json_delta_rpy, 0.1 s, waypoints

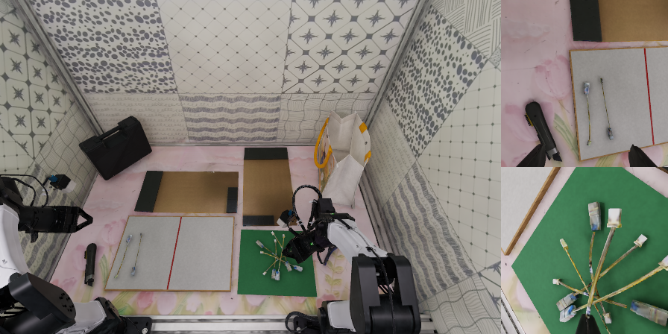R 205 -195 71, 2 61 -79, 60 -64 -47, 1. L 236 400 229, 42 -25 -87, -11 -97 22, 63. Camera -116 -79 896, 63 0 -77, 0 -100 0

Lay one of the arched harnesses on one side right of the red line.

{"right": {"position": {"x": -8.3, "y": -1.0, "z": 46.2}, "rotation": {"roll": 0.4, "pitch": -15.7, "yaw": -0.1}, "grip": 0.00}, "left": {"position": {"x": 0.0, "y": 0.0, "z": -0.1}, "rotation": {"roll": 0.1, "pitch": -0.1, "yaw": 0.1}}}
